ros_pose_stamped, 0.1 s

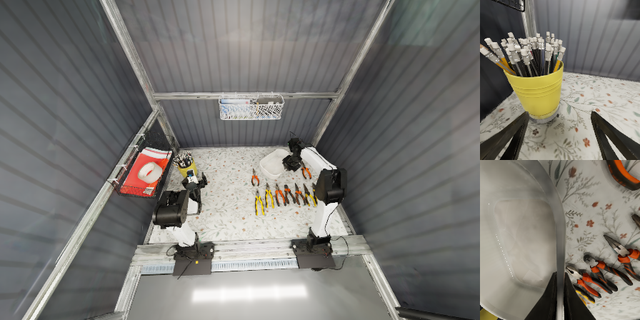R 430 -256 115, 17 8 -98, -78 -60 -19, 6. L 401 344 117, 96 21 -16, 22 -97 4, 89. Camera -119 76 884, 64 -2 -77, -4 -100 0
right_pose: {position: {x: 0.4303, y: -0.2561, z: 0.1153}, orientation: {x: -0.892, y: 0.443, z: -0.061, w: 0.075}}
right_gripper: {position: 0.0063}
left_pose: {position: {x: 0.4009, y: 0.3439, z: 0.1172}, orientation: {x: -0.754, y: -0.097, z: -0.647, w: 0.059}}
left_gripper: {position: 0.0888}

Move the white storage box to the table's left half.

right_pose: {position: {x: 0.4309, y: -0.2537, z: 0.1288}, orientation: {x: -0.888, y: 0.446, z: -0.073, w: 0.085}}
right_gripper: {position: 0.0000}
left_pose: {position: {x: 0.4010, y: 0.3437, z: 0.1174}, orientation: {x: -0.754, y: -0.096, z: -0.647, w: 0.059}}
